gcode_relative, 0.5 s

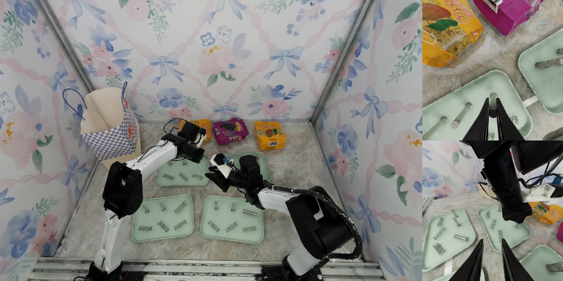R 346 -39 150, 45 85 -28, 88 -47 -2, 30. L 485 18 74, 41 -25 -88, -51 -86 1, 12. Camera -103 -56 878, 64 1 -76, -3 -100 -3

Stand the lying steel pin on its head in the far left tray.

T1 G91 G1 X0.0 Y0.0 Z0.0 A-0.1 B0.0 C-0.2 S30.9
T2 G91 G1 X-0.2 Y-0.3 Z-2.1 A0.1 B0.0 C-0.2 S0.0
